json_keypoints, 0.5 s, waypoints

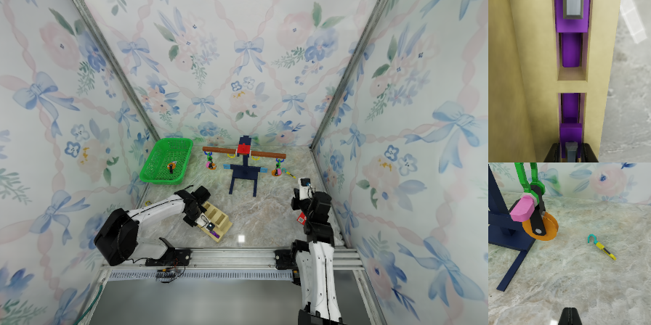R 248 -299 224, 89 15 -42, 17 -99 0, 0. L 166 185 48, -2 0 -100, -83 56 1, 18. Camera -121 -56 898, 63 0 -78, 0 -100 0
{"right": {"points": [141.1, -317.3, 274.4, 246.8, -289.6, 223.8, 250.1, -309.3, 223.9]}, "left": {"points": [167.8, 184.8, 167.7, 150.2, 195.7, 48.0, 181.5, 174.5, 47.5]}}

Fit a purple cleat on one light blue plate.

{"right": {"points": [144.2, -311.3, 266.4, 244.6, -263.2, 218.8, 254.1, -294.6, 218.3]}, "left": {"points": [166.2, 184.7, 169.5, 156.0, 190.8, 49.6, 172.6, 179.6, 49.3]}}
